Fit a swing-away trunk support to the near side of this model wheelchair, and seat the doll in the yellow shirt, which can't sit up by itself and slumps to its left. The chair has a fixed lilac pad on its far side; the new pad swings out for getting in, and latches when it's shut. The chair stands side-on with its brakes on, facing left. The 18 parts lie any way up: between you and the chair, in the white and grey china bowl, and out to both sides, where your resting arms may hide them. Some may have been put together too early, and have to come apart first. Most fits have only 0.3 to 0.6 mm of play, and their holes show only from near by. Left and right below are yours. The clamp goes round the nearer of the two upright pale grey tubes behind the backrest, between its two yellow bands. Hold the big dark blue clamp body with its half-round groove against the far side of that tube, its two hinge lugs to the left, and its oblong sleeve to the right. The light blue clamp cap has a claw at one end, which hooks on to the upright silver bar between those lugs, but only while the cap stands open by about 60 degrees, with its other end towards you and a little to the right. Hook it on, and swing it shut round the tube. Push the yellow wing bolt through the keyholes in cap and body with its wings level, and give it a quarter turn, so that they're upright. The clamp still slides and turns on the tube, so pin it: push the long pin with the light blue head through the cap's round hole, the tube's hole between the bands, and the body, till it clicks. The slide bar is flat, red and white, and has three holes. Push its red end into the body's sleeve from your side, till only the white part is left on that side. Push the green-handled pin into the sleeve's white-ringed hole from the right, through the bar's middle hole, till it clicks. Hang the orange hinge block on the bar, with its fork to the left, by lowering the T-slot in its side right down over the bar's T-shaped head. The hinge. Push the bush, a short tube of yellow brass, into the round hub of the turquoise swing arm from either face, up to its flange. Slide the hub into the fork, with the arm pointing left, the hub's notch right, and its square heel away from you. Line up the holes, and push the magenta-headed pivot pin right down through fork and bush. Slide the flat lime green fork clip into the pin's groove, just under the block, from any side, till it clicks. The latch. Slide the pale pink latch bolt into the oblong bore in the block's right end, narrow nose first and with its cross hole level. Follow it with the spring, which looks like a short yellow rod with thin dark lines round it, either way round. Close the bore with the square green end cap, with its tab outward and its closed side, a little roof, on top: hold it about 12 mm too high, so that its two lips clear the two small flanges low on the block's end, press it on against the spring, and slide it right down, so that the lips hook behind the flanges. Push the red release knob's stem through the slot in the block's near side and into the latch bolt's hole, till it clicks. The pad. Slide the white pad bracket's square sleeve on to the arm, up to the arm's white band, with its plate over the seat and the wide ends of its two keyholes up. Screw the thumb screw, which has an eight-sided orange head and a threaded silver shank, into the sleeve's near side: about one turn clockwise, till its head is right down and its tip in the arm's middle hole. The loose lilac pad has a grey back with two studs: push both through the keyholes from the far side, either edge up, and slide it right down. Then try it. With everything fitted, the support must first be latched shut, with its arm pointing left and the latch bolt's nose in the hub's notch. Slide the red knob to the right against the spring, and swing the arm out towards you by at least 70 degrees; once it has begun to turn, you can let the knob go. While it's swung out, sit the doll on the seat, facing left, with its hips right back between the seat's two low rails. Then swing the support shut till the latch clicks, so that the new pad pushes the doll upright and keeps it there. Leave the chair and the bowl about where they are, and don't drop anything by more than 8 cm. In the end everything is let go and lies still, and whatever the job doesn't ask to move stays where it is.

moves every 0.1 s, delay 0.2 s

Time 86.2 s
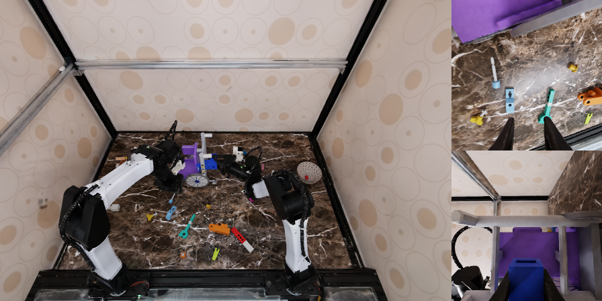C551 R488683394413500550499600500030 L450695355512599498595488471032

L483530478493504510500
L490519486496503506500
L493511490497502504500
L494506491497502503500
